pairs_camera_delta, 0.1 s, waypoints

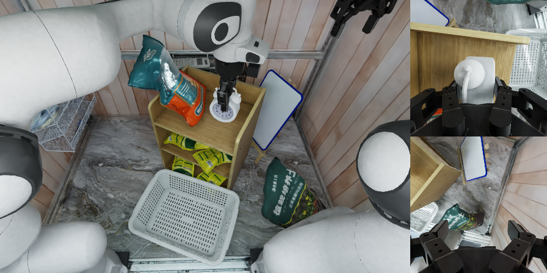R 357 -255 536, 0 63 78, 96 -22 18, 85. L 65 -106 653, 2 62 78, -34 74 -58, 43. Camera 890, 0 -63 -78

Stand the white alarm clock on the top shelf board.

R: position x=+0 y=+0 z=+0 rotation rx=+0.1 ry=-0.1 rz=+0.0 | L: position x=+1 y=+17 z=+28 rotation rx=+0.0 ry=+0.2 rz=+1.7 grip=-39
